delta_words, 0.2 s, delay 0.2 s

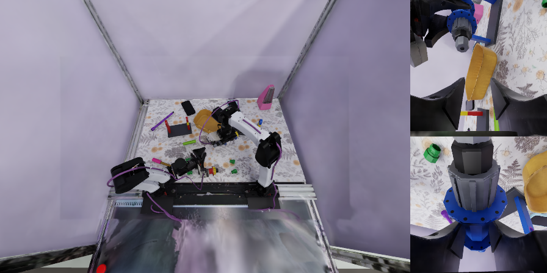R 136 799 461, 4 100 -3, -51 4 86, 34. L -19 823 377, 84 9 53, 11 93 -34, 43. Camera 958, -2 86 51, 100 2 0

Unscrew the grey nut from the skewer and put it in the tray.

R close 34 L right 35 up 26 away 12 tipaway 5 cw 2 tipright 4 close 1
